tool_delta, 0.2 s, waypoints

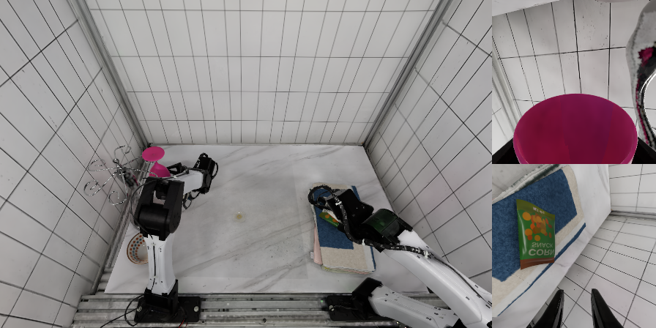R 344 660 364, 38 65 66, 32 -76 57, 27. L -327 728 541, -97 8 22, -22 -9 -97, 91. Camera 879, 0 76 65, 100 0 0

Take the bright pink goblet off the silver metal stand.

R500500500500501499501 L501500505499500499501
